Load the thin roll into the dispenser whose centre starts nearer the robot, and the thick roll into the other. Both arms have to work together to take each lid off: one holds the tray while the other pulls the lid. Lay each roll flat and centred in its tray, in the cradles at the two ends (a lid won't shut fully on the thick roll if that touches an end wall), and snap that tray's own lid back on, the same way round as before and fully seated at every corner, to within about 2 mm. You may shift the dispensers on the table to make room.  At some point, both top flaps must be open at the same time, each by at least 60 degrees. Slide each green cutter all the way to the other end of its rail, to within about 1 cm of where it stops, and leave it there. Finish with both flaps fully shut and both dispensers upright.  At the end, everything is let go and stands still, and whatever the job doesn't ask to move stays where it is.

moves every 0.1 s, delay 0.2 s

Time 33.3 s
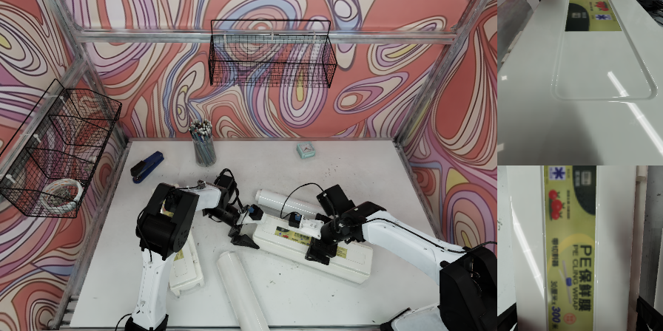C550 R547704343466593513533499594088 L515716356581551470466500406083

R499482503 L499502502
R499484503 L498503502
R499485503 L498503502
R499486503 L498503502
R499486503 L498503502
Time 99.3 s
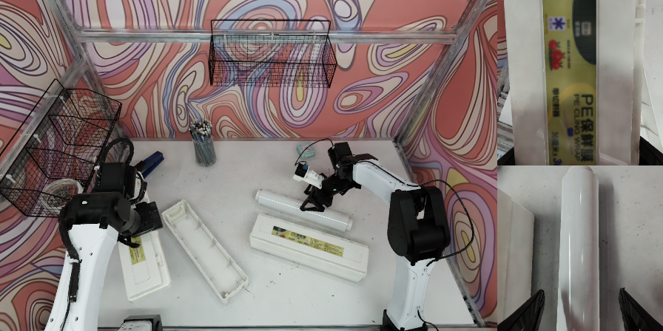C550 R547704381441580505533519592073 L432665336485593532591501541088

R497515497
R498515495
R498515495
R498515495
R498515495
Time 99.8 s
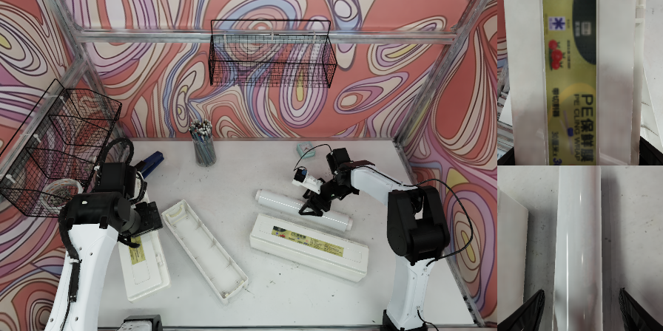C550 R547708380440580506533518593073 L432665336485593532591501541088

R498512495
R498510496
R499507496
R499507496
R499507496
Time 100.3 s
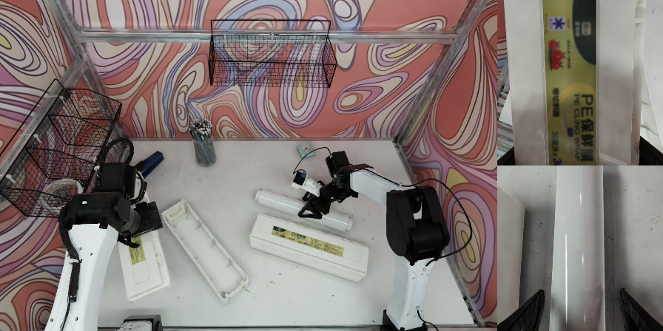C550 R547711380440580506533517593073 L432665336485593532591501541088

R499507496
R499506496
R500504498
R501503499
hold
